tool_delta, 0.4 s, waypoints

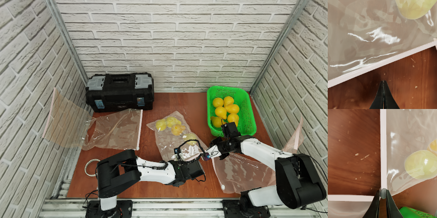R 247 837 395, -43 87 25, -43 -44 79, 11. L 111 857 298, 25 85 46, 94 -33 10, 0. Camera 883, 0 78 63, 100 0 0

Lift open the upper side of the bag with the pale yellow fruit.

R500500500500500500489 L508495512503503500500
